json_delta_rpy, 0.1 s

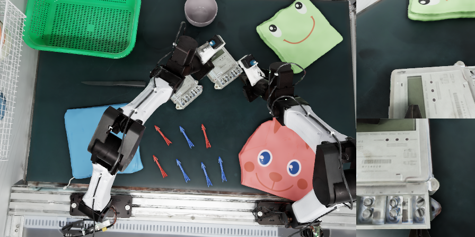R 450 -152 30, 53 45 -71, 64 -77 -2, 5. L 510 -40 64, 48 -67 -57, -82 -58 -1, 0. Camera 175 59 940, 13 1 -99, 4 -100 0

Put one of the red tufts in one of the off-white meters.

{"right": {"position": {"x": -0.1, "y": -0.4, "z": 0.1}, "grip": 0.00}}
